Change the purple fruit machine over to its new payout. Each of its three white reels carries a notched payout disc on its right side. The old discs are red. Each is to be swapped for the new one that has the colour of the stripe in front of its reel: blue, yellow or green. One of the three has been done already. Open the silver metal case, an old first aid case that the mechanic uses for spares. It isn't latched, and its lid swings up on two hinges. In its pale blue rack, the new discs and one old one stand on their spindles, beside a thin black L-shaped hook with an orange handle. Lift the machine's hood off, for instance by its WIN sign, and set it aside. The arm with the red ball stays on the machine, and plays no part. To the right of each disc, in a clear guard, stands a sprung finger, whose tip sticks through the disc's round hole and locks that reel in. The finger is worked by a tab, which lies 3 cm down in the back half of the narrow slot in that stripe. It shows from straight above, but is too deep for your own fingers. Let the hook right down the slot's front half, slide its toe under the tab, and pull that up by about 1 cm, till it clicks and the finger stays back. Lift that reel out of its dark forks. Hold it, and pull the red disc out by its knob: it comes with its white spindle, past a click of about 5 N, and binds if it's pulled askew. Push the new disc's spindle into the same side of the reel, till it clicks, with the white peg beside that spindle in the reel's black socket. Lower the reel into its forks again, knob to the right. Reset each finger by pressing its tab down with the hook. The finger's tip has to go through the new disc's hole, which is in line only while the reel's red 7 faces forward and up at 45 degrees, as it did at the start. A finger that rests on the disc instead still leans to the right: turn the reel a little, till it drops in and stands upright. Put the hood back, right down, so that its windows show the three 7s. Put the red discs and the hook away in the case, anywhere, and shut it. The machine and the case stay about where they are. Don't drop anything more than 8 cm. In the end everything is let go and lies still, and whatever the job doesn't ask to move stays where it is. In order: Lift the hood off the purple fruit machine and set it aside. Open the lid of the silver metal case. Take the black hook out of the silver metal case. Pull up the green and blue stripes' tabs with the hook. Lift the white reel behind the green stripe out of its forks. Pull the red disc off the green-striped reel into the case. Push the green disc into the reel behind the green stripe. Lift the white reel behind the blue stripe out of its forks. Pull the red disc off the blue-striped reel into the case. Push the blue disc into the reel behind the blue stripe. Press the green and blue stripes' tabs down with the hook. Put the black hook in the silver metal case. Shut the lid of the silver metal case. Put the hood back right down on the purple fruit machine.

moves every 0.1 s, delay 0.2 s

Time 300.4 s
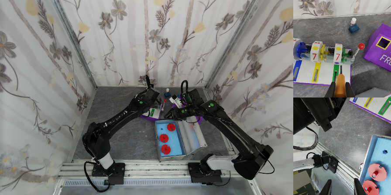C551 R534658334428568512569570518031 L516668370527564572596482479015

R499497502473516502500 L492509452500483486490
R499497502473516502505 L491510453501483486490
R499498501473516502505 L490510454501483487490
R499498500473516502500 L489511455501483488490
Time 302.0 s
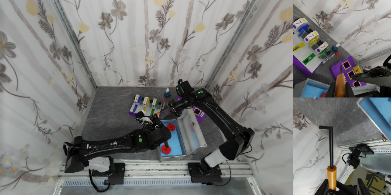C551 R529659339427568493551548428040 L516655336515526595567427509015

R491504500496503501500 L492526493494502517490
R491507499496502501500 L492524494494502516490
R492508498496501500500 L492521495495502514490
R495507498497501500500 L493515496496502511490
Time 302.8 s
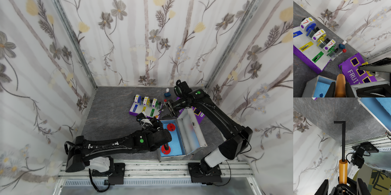C551 R526660340425566494547546425040 L515660334513532594575435511015

R499505497
R499504498
R499501498 L500498501
L500498501
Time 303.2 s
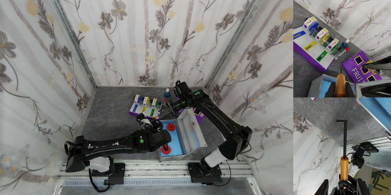C551 R526661340425566493547545424040 L514662334513534593578439512015

L500498501
L500498501
L500498501
L500498501
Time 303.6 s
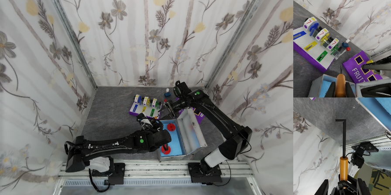C551 R526661339425566493547545424040 L514662334513534593579439511015

L500498500
L500498500
hold
hold
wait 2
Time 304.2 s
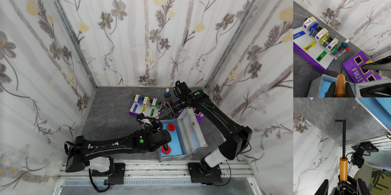C551 R526661339425566493547545424040 L514661334513534593578439511015

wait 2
R495506499499499499500
R490510498498498498500
R490510499498498498500
R491511501499500498495
R493508503501501499495
R493507502
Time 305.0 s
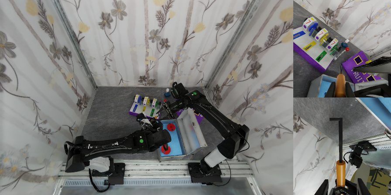C551 R523663338427567489550542424039 L514661334513534593578438511015

R495505504
R496504505502502499495
R496505505502502499495
R495507504502501498500
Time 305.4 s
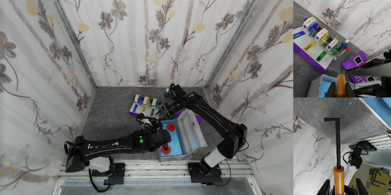C551 R521665337426567488550541424035 L514661334513534593578438511015

R495508504502501498500
R497506505502502498500
R499504506502502498500
R500503506502502498500
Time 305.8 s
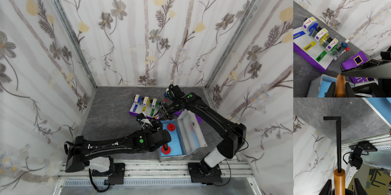C551 R519666337426567488550541424032 L514661334513534593578438511015

R500502505502502499500
R500502505
R501502505
R501502504
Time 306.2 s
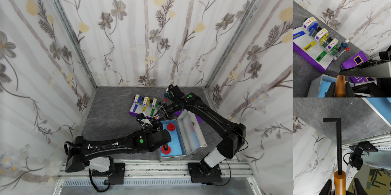C551 R519667337427567488550541424032 L514661334513534593578438511015

R501501503
R501501502
hold
R501500500500500499468
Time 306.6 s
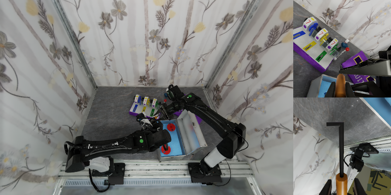C551 R519667338427568490549542424032 L514661334513534593578438511015

R500500500500500500468
R500500500500500500485
R500500500500500500485
R500500500500500500485
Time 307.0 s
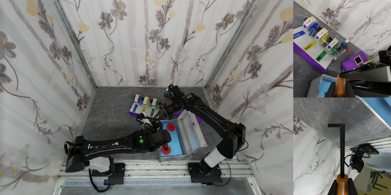C551 R519667338427568490549542424015 L514661334513534593578438511015

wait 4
L500500500501499500524
L500500500501499500524
L500500500501499500519
hold
hold
hold
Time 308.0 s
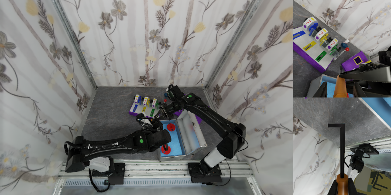C551 R519667338427568491549542424015 L514661334513533593577438512037

L499497489
L498493479
R505503494501497497490 L484492480498498502500
R509506489503494495490 L468491490497495504500
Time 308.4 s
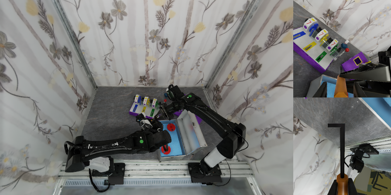C551 R519667338427568491549542424015 L514661332513533594577437511037

R514509483505491492490 L456498506496492506500
R518510478507489490490 L451499515495492506500
R520510474508488490490 L451502521495492506500
R517503479507491493490 L468508513494496506500
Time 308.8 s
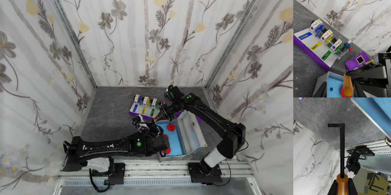C551 R521671336432572488556540427015 L505658331507534594577438517037

R518501480508490493490 L473512512493499508500
R519502480508489492490 L473513515492499508500
R521506476509487490490 L464513520491497508500
R518503480507490493490 L476508513493500505500
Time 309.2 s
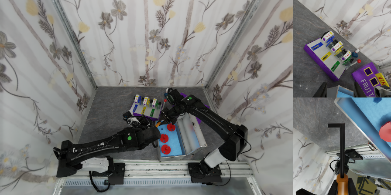C551 R524673331438578487564539434015 L495658336499537593578441524037

R518503481507490493490 L480508512493501504500
R519503482508489492490 L478510514493501505500
R521505479509487490490 L469511520492499505500
R517503483507490492490 L480508513494501504500
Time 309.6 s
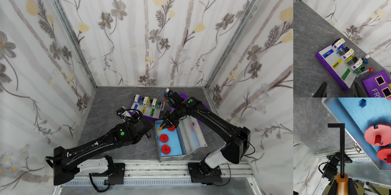C551 R529676326447584486573537443015 L482660342490541590578447533037

R518503484507490492490 L483506513494502503500
R519504485507490491490 L482507516493502504500
R522506482508488490490 L471509521492500504500
R518502486506490492490 L482507514494502503500
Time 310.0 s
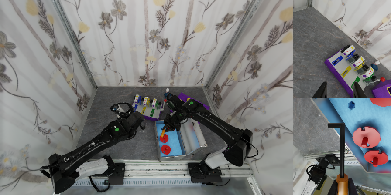C551 R533678322455588486581534453015 L472661348482545587578452541037

R519502486507490492490 L484506514495504502500
R520503487508489491490 L483506517495503502500
R521505484508487490490 L474506521495500502500
R524506484510485488490 L478505520495501502500
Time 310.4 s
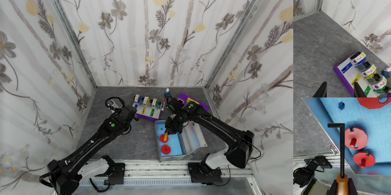C551 R536680319462592487587530461015 L464662352476548584578457546037

R526508484511483486490 L484506519495503502500
R528509485512482484490 L495505514496505501500
R529508488512482483490 L503502510498506500500
R529508492512482483490 L508499506500506499500
